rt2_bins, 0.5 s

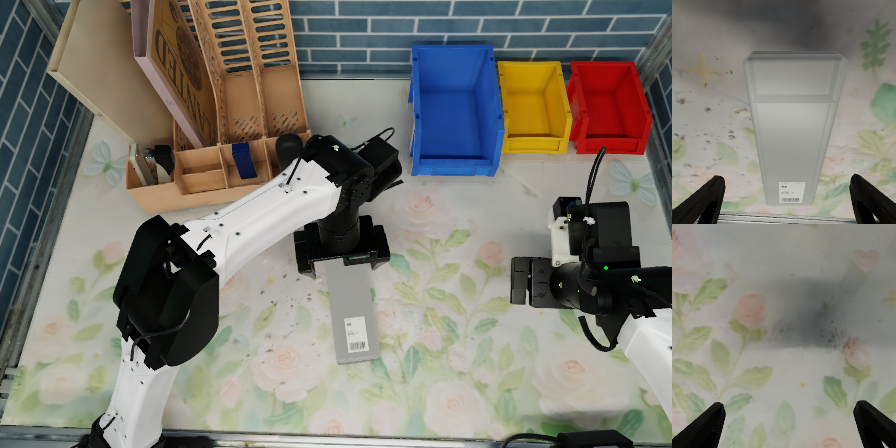R 260 -288 109, 43 0 -90, -1 -100 0, 87. L 287 15 74, -13 -3 -99, 16 -99 1, 88. Camera -26 -11 837, 45 5 -89, 3 -100 -4

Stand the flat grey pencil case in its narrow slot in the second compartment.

0 128 128 128 128 128 128 1 132 119 111 125 124 122 1
